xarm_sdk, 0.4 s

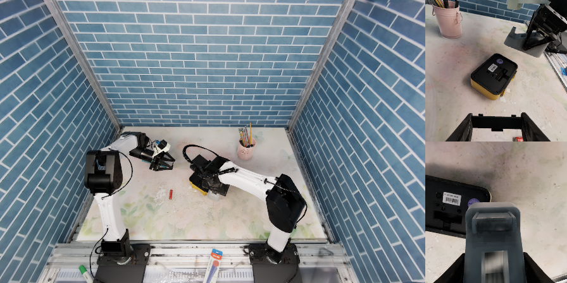R 250 -75 122, 24 -10 -96, -39 -92 -1, 61. L 364 149 146, -13 -90 -42, -98 5 20, 52. Camera -135 -42 899, 65 -1 -76, -1 -100 1
right.set_servo_cartesian([250.2, -74.6, 121.7, -179.6, -15.2, -23.1])
right.set_gripper_position(566)
left.set_servo_cartesian([363.6, 148.6, 145.8, 154.1, -62.3, -69.5])
left.set_gripper_position(476)

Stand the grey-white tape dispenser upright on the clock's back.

right.set_servo_cartesian([274.1, -54.7, 118.1, -179.3, -15.1, -23.1])
right.set_gripper_position(368)
left.set_servo_cartesian([363.3, 148.5, 145.9, 154.2, -62.3, -69.7])
left.set_gripper_position(435)
